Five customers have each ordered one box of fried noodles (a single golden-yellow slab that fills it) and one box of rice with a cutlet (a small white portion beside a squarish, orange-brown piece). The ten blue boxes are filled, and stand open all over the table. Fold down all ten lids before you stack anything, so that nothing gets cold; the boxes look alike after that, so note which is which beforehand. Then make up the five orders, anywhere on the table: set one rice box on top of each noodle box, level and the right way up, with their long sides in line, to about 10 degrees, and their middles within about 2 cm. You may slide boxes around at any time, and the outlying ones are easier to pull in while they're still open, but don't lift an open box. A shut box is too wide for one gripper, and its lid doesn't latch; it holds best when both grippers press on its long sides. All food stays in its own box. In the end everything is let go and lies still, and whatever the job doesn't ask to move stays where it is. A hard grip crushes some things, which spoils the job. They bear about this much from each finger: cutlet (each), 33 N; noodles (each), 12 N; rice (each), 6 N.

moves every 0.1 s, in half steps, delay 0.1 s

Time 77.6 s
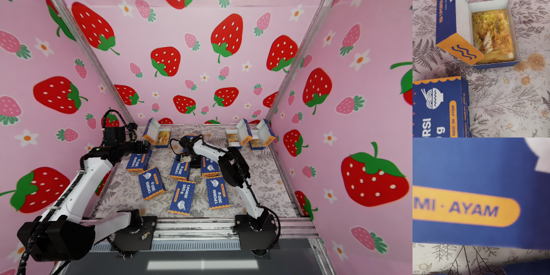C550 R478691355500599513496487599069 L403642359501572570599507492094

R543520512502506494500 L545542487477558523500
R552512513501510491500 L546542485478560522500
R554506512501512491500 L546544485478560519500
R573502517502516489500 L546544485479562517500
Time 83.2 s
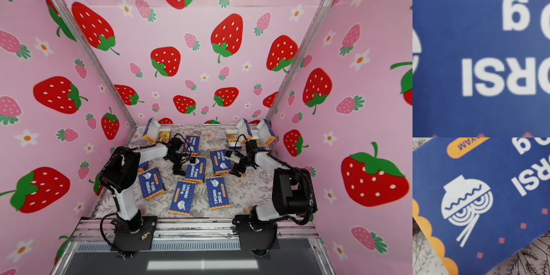C550 R536684346454587520542502591095 L463694347543590492489497401094

R493498500504494505500 L503488502506496499500
R494500498502494504500 L477486502505496503500
R495500497 L455484499503496509500
R496500499 L448462499503496509500
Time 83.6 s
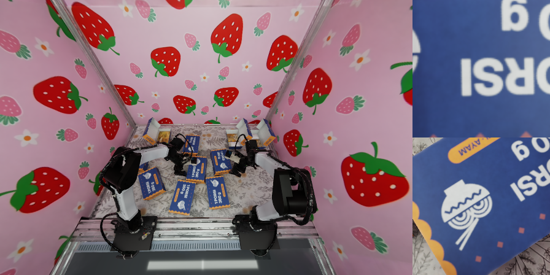C550 R535684346453586521541501591095 L464694346543590492490496401094

L443442498503496509500
L461432505507496507500
L481428514512498503500
L490448515513500502500
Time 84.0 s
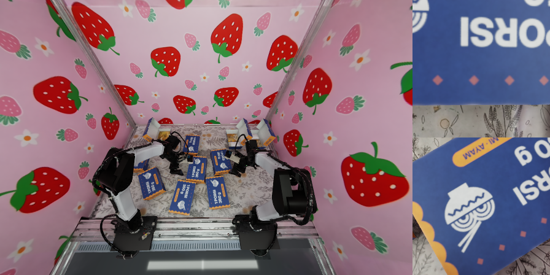C550 R535684346451585520539500592095 L458688346541591492493494400094

L489468509511500502500
L489480505509500504500
L488484507509500504500
L489482509509500504500
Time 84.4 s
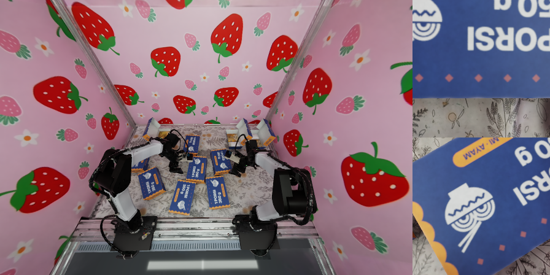C550 R535684346451585520539500592095 L458685347541591493493495400094

L492484509508500503500
L494490506506500502500
L497496505
hold
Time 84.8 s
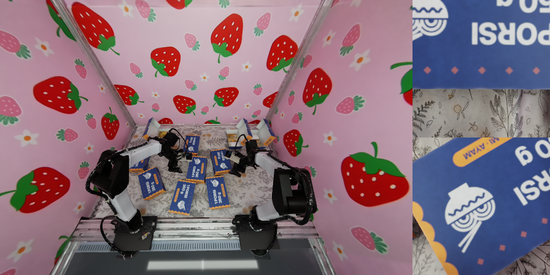C550 R535684346451585520539500592095 L457683347540591496493498400094

hold
hold
hold
R498506506503502499500 L493496510502486497480
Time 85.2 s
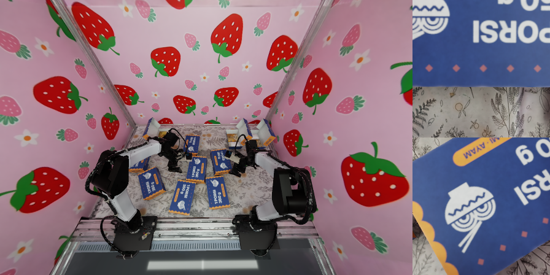C550 R535684346451585520539501592095 L457683347540592496493499400094

R499514512506500499500 L485492519502472494480
R498536513 L457482532503448488489
R496556509 L436478539502428482500
R488560507500502500500 L418474544501412477500
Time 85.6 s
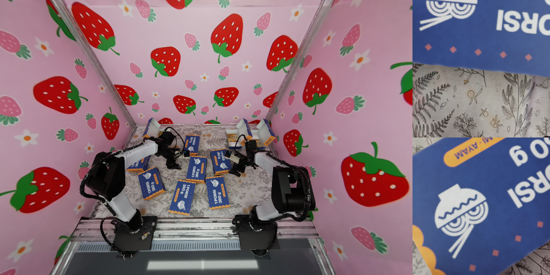C550 R535687348451585521539499592095 L452681351542591504507501400075

R480552508500502500500 L414468551503406471500
R473526518 L414466553505406467500
R466510526 L415466556507406461500
R471496533508502498500 L415464559509408458500
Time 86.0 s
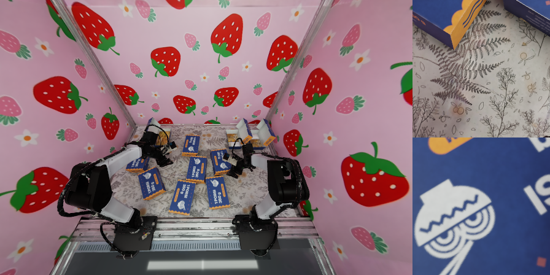C550 R532695348451585520539501592095 L435676357543586529553502415075

R477488545513502499500 L414462561511410454500
R484482557516504498500 L410456563514412449500
R486480565516504498500 L406452565518414447500
R478478584517506499500 L401448566523416443500
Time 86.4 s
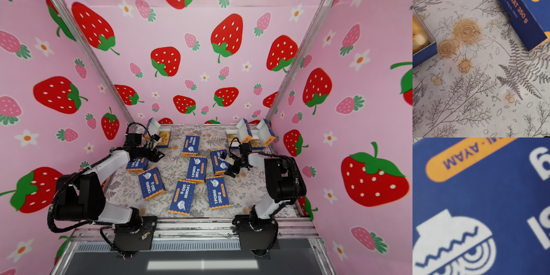C550 R529695350450585519539503592095 L417671365537576553586492450075

R472474604522506500500 L398446567526420443500
R468470613524506499500 L401450566528428444500
R469466616526506501500 L405452567530434448500
R476466602526504501500 L437472566525454462500
